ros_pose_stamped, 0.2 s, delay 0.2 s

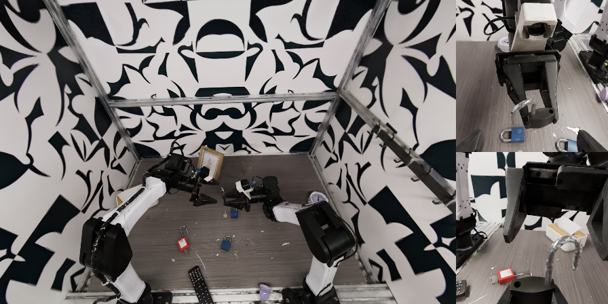R 307 -6 219, -11 99 0, 99 11 2, 31. L 324 38 254, -9 -92 -38, -100 8 4, 83. Camera -62 -17 877, 70 0 -72, -2 -100 -2
right_pose: {position: {x: 0.3071, y: -0.0064, z: 0.2188}, orientation: {x: -0.466, y: -0.530, z: -0.479, w: 0.522}}
right_gripper: {position: 0.0313}
left_pose: {position: {x: 0.3235, y: 0.0383, z: 0.2539}, orientation: {x: 0.570, y: -0.604, z: 0.364, w: 0.421}}
left_gripper: {position: 0.0828}

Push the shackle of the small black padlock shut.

right_pose: {position: {x: 0.3034, y: -0.0072, z: 0.2086}, orientation: {x: -0.465, y: -0.533, z: -0.457, w: 0.540}}
right_gripper: {position: 0.0000}
left_pose: {position: {x: 0.3179, y: 0.0209, z: 0.2579}, orientation: {x: 0.553, y: -0.614, z: 0.358, w: 0.435}}
left_gripper: {position: 0.0837}
